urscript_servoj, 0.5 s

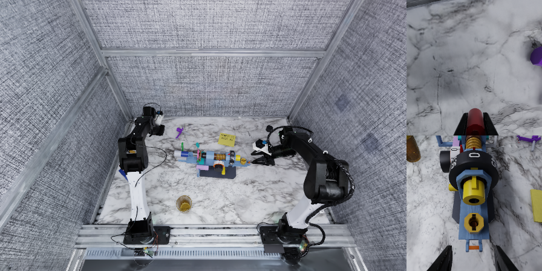R joints -6 100 72 -62 -54 -91, 319 -201 144, 8 79 -60, 100 -9 2, 44. L joints 5 136 113 -38 8 14, 571 329 53, 48 -10 -87, -21 -98 0, 16. Camera -132 55 878, 63 0 -78, 0 -100 0
servoj([-0.1061, 1.7435, 1.2540, -1.0886, -0.9342, -1.5903]) # right
rq_move(138) # right
servoj([0.0899, 2.3811, 1.9720, -0.6718, 0.1447, 0.2521]) # left
rq_move(212) # left

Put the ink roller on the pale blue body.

rq_move(137) # right
servoj([0.0903, 2.3536, 1.9635, -0.6897, 0.1449, 0.2533]) # left
rq_move(247) # left
